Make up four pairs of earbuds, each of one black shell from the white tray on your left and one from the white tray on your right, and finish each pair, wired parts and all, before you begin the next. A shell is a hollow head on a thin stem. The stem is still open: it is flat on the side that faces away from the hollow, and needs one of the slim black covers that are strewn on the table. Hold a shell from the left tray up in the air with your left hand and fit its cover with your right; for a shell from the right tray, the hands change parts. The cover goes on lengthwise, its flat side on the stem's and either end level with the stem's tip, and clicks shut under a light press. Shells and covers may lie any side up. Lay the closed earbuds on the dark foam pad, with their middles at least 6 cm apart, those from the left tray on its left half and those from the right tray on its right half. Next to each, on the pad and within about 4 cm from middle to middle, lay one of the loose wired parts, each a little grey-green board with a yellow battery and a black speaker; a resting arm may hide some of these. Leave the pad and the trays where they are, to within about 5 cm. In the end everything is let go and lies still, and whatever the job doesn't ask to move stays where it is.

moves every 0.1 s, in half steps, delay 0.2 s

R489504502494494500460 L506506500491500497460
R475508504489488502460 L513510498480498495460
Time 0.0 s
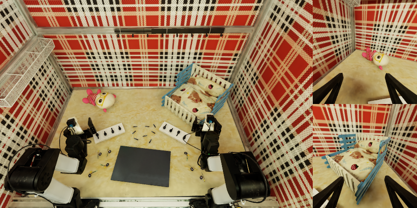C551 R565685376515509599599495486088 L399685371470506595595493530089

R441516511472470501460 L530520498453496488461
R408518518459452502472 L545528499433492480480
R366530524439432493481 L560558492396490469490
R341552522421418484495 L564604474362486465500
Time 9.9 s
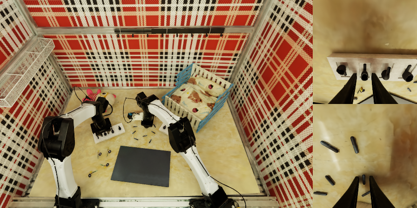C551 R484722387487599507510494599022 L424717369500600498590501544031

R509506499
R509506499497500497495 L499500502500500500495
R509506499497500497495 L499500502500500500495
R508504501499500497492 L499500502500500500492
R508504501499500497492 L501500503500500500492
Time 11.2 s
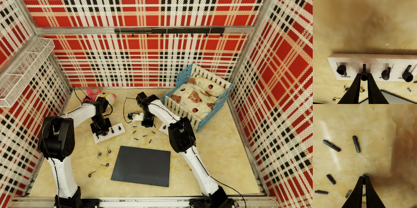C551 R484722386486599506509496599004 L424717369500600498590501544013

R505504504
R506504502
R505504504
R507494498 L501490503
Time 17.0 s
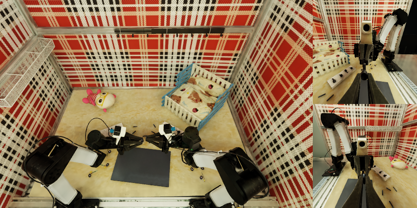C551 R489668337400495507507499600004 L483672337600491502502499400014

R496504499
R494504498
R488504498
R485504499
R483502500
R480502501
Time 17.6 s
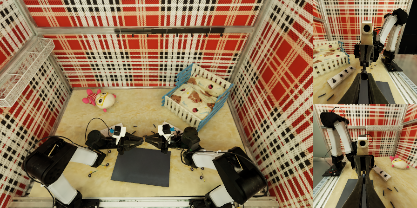C551 R487669336400495506506500600004 L483672337600491502502499400014

R482502502
R487502502
R490500499 L501496498
R490500499 L501496496
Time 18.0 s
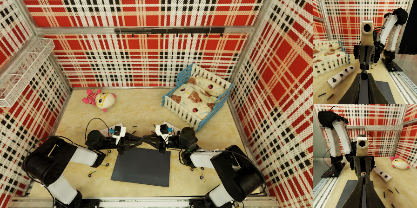C551 R485669336400495507507500600004 L483673337600491503503498400014

R491502497 L503496497
R491502497 L503496497
R491502497 L502496494
R491502495 L502496494
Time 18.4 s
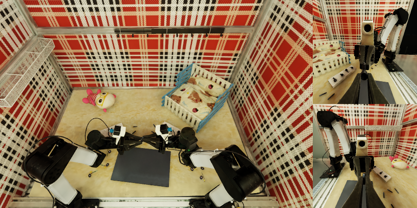C551 R485669337400495508508500600004 L483673338600491503503498400014

R491502495 L502498494
R491502495 L502496494
R493502495501496498518 L502496494
R496502494501496498518 L502496494
R499502496501498498512 L502496494
R506504500 L501496498
R517504500 L494498500
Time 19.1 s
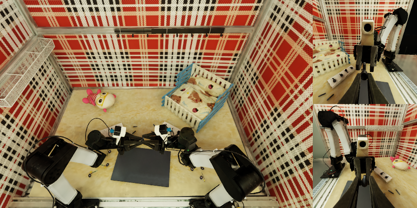C551 R484669336400495507507500600021 L483673337600491503503498400014

R528504499 L487498500
R551506495 L475500499
R571508491 L464502500
R572516494500508489500 L461512501501498515500
R562520499499518480500 L467522499500498530500
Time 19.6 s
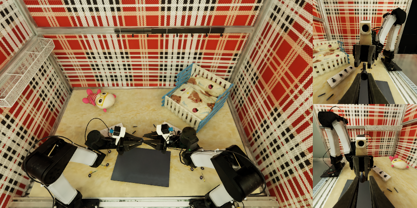C551 R488669337400495508508500600022 L482673337600491502502499400014

R549536518490540458509 L475546499501494562500
R545566541479564439509 L482580504497490590500
R550600569458590421505 L483624513495484626500
R557624589443606411500 L475658510496478658500
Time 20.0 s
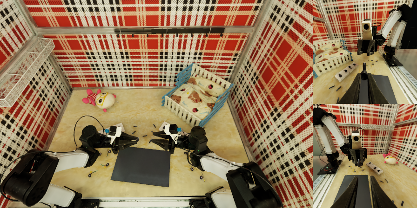C551 R496667339402502521520497598028 L478670337600501504504506400014

R573638594427618408500 L462678499509476688500
R592642594417626411500 L446688489519480713500
R605636586405628421500 L425700484529484721500
R615624577401630433500 L403708486532488718500
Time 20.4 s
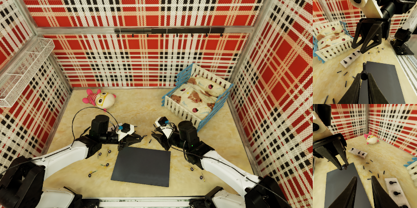C551 R498677351428543554561503579030 L482680342591538514511509401014

R614612562397630450500 L384698492529490685500
R610604548394628464500 L379664506526490645500
R606602530397620480500 L400598517521490590500
R600600512401612492500 L437546528519492549500
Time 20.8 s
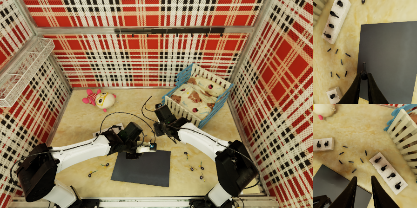C551 R505693369480584550596505529030 L480706338531592523495526404014

R578584485417588500500 L468514525513494522500
R553564470432568507500 L480510514506496513500
R531534460453544507500 L487512508503498510500
R517514459466526505500 L490512505501498509500
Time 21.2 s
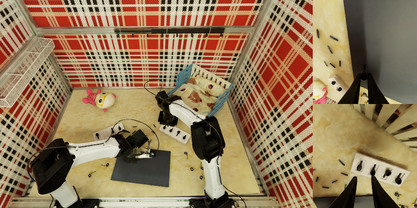C551 R516708380501599516597503475030 L471714340505595531490531406014

R511504464478514503500 L490512503499498508500
R510502472483508500500 L490512505500498506500
R513504475485506499500 L492510504
R512504479487504500500 L496506501
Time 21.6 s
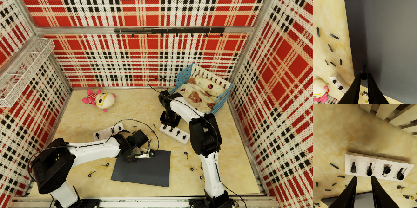C551 R518711378500600505593502462030 L471714340503595532490532406014

R512506479487504500500 L498504499
R511504483490502499500
R507504487492502499500
R506504494
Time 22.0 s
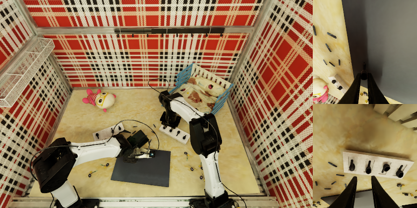C551 R518711376500600501592501461030 L470715340502595532490532406014

R504500499
R504500501
hold
hold
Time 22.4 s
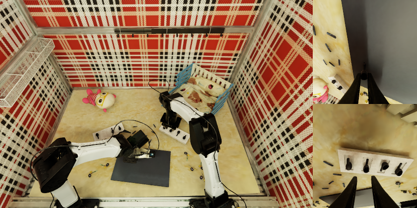C551 R519711375500600498592499461030 L470715340502595532490532406014

hold
L498504499
L500508500
L500512500
L499516497
L497512497
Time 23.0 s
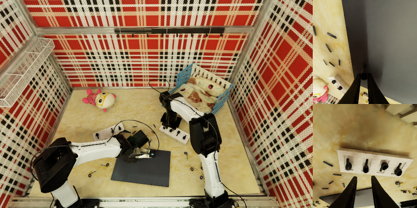C551 R519711375500600498592499461030 L470716341502595532490532406014

L497508497
L498504499500500500514
L499504497498500499513
L497504497497500501508
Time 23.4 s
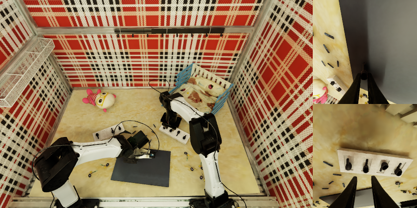C551 R519711375500600498592499461030 L470717341502595532490532406016

L497504497
L497504497
L497502497
L497498497
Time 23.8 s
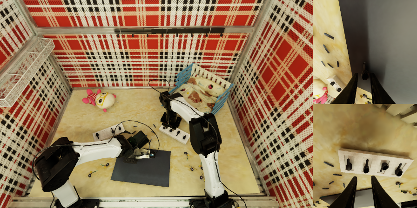C551 R519711375500600498592499461030 L470717341502595532489532406026

L499496497
L498472499
L498448499
L501428509498502499500
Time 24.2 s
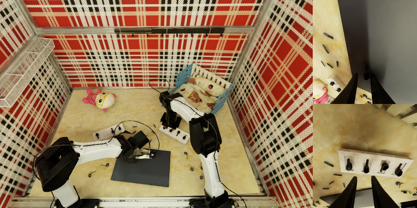C551 R519711375500600498592499461030 L470717340501595532489532406026

L505412521497506497500
L499430555486516497500
L493456580472528501500
L486496603459540507495
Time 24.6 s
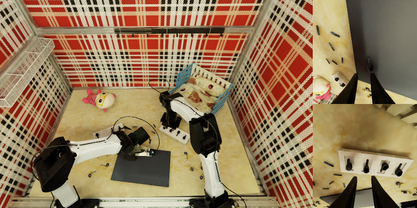C551 R519711375500600498592499461030 L470710342500595530487530405026

L484530603448552513495
L489544566451550512500
L492538533461544509500
L495518496473530505500
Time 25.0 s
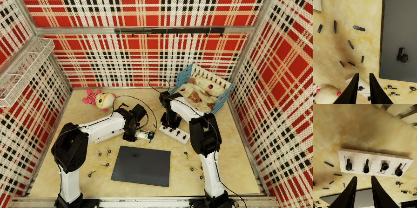C551 R519711375500600498592499461030 L468711364500599515475514404022

L502504482482520502500
L504494482488512498500
L507492487492506497500
L508492490494504498500
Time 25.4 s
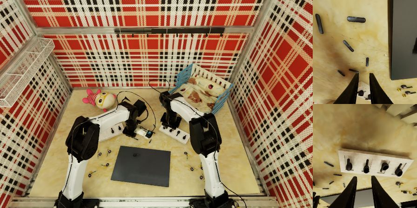C551 R519711375500600498592499461030 L467716368497600503462502408022

L507492492494502498500
L506492494494502498500
L506492494
L506494494
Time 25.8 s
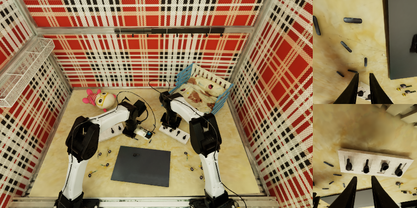C551 R519712375500600498592499461030 L467716367497600502461501408022

L503498492
L501500496
L501500498
hold
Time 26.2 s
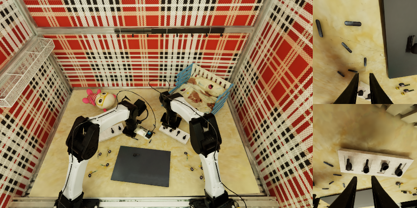C551 R519712375500600498592499461030 L467715366498600500460499408022

hold
hold
R504498501500508500500 L504500499
R506498502500514500500 L508500496501498498500
R509500503500524500500 L515500493501494498500
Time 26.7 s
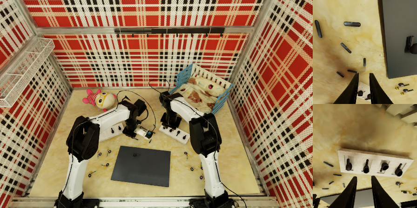C551 R519712375500600498592499460030 L467715366498600500460499408022

R513504505500528500500 L520500490502492501500
R511510504500522500500 L520502492502492501500
R507516505502514501500 L515504495502492501500
R501522504502508501500 L506512500502492501500
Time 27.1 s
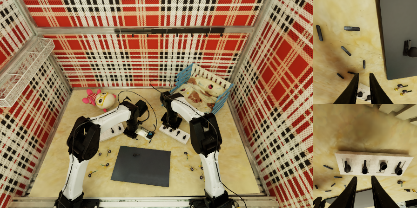C551 R520712375500600498588499452030 L469715365498600499460499408022

R498526506 L501518504502492501500
R497522508 L501528504503494499500
R497522508 L499536504502494501500
R498518506 L497540501
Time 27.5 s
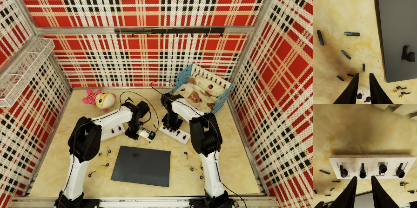C551 R521715375500600498585499448030 L471716364498600500461499408022

R499516504 L497538501
R499514504 L497528501
R499512502 L497520501
R499510502 L497514501
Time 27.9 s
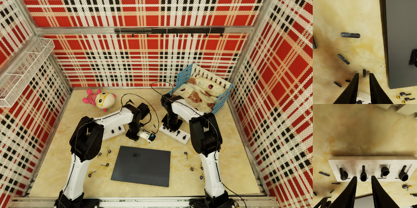C551 R521716375500600499585500448030 L471720364498600499461499408022

R501510503 L496512499
R502510501 L494512498
R500510500 L494512498
R500510500 L494510498
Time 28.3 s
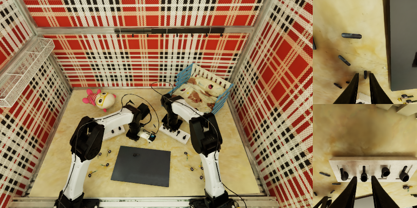C551 R520716376499600499585500448030 L471721365499600500462500408022

R500508500 L497506501
hold
hold
hold
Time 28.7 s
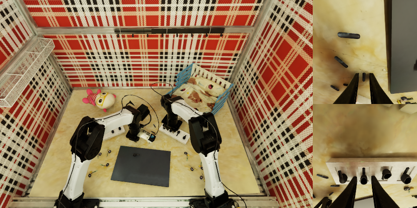C551 R520718375500600498585499448030 L471722364499600500463499407022

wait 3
R499498502502500501495 L497500501500500500495
R499498502502500501495 L500500500500500500495
R499498502502500501492 L500502500500500500492
R500498500500500500492 L499502497500500500492
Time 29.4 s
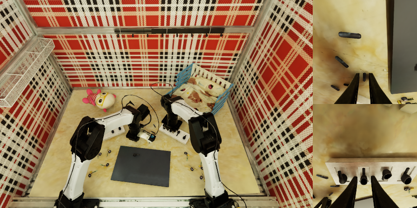C551 R520718375500600498585499448027 L471722365498600500464500407018

R503498499500500500492 L499502497500500500494
R501498498500500500492 L499502497498500499495
R501488498500500500492 L499492497498500499495
R501478498500500500494 L499482497498500499495
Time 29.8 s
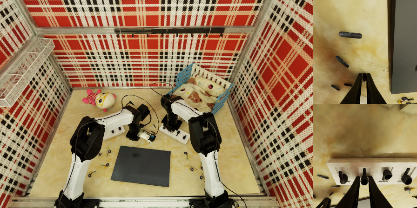C551 R520718376500600499585500448016 L471722365498600501464500407007

R501452498501498498494 L502456494
R499426496503496499495 L503428492498500495500
R491414490515480493495 L507402486492494474500
R485412478526464488506 L512386472488490455506
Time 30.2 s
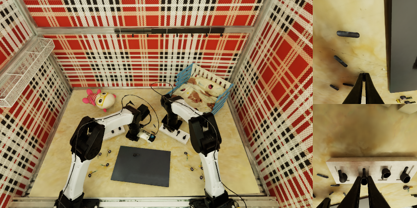C551 R520716375500600498585499448014 L470721364497600499464498407005

R472412458547434483500 L516362448480482420500
R458418447562410480500 L521348431472476394500
R447420447581392487500 L530340415471472368500
R436416466594382498500 L549332416473470350500
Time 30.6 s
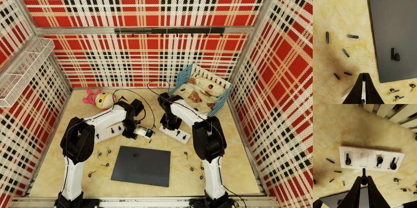C551 R519706370505599510593499463014 L470709359517598492470497405005

R429410479603378514500 L560324415481470340500
R417402487607376528500 L565310426491472335500
R405394485605376544500 L558314446503478350500
R392384476600372559500 L547316464512484366500
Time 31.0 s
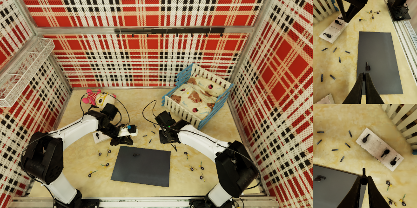C551 R514700355490589544598502520014 L470694343573568489492493401005

R384376463592368575500 L533338478518490392500
R386368451586366586500 L518358473517494411500
R389366437573370592500 L509370469519498428500
R395362420564372595500 L504376470523502442500
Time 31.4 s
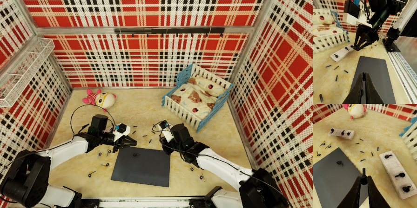C551 R505693349441561553571508570014 L476684340595530500503491400005

R414376420553390583500 L502388471526504456500
R441388421545408571500 L501402479526506469500
R466404435537436551500 L502420488526506480500
R486422450530458536500 L500442489522506487500
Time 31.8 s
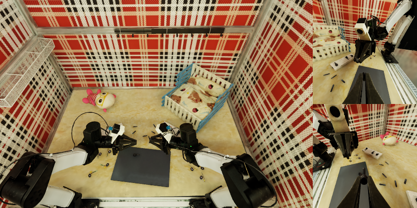C551 R492684343404521520523513596014 L476677338599509504505489401005

R496442464524474521500 L500454489520506490500
R501464475517484512500 L500460489518506492500
R500480483510490508500 L499466491517504493500
R500486487507492505500 L499478496512502496500
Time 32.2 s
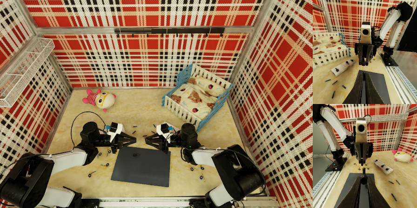C551 R488675337400504503503505600014 L476671337600504503504493400005

R501490492505494504500 L501488498507500498500
R500496494
hold
hold
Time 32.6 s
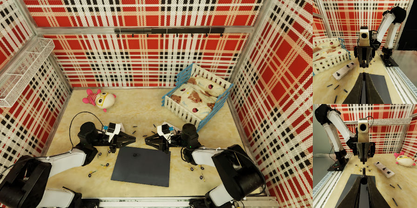C551 R488673336400501499499501600014 L476668336600502502502499400005

hold
R499504502
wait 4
L506502502
L510502501
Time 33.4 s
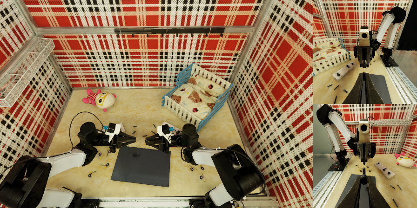C551 R488673335400500498498501600014 L476668336600502502502499400004

L520502503497500501500
L530504504
L533508508496500501500
L533514510493498502500
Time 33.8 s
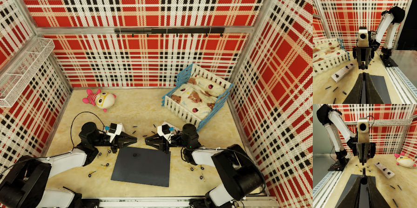C551 R488673335400500498498501600014 L479667335600501500500500400004

L521516512493496502500
L511510510496496501500
L504506512
L502508511
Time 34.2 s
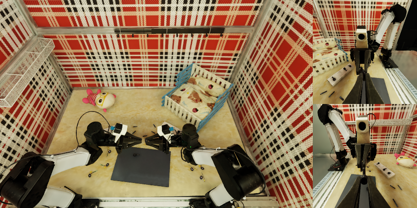C551 R488673335400501498498501600014 L483668335600502499499499400004

L503508510
L502508507
L502506507
hold
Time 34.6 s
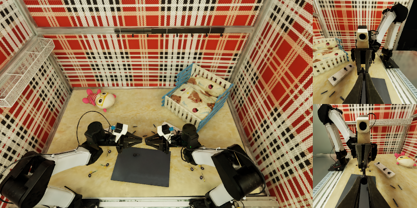C551 R488673335400501498498502600014 L483668335600502500500498400004

hold
hold
hold
hold
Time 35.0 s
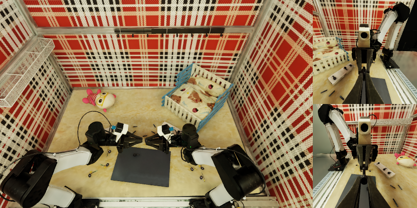C551 R488673335400501498498502600014 L484669336600502500500497400004

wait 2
L503500499
L504500499
L511500500
L517502500
L519502500
L520500499
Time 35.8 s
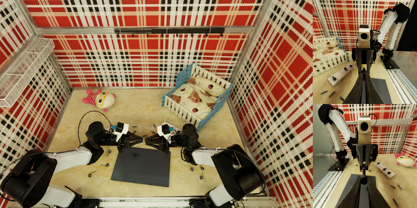C551 R488673335400501498498502600014 L485668336600502500500498400004

L517498500
L513500498
L510500497
L508500496
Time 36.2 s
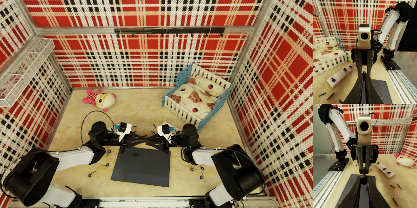C551 R489673336400501499499502600014 L487669337600502501501497400004

L506500494
L506498494
L506500494
L506500494
L505500493
